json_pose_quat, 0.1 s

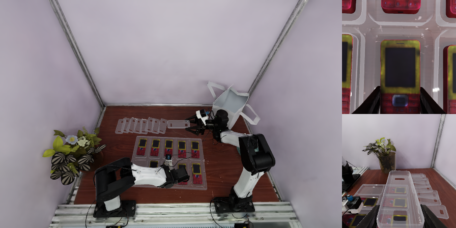R 364 -76 233, 3 100 -2, 100 -3 -2, 54. L 163 37 16, 46 -2 -89, -6 -100 -1, 52. Camera -127 56 903, 65 -5 -76, -4 -100 3
{"right": {"position": [0.364, -0.076, 0.233], "rotation": [0.495, -0.517, -0.491, -0.497], "gripper": 0.054}, "left": {"position": [0.163, 0.037, 0.016], "rotation": [0.003, 0.971, -0.028, 0.238], "gripper": 0.052}}

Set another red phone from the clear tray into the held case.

{"right": {"rotation": [0.494, -0.518, -0.490, -0.498], "gripper": 0.013}, "left": {"position": [0.163, 0.042, 0.027], "rotation": [0.015, 0.970, -0.025, 0.242], "gripper": 0.011}}
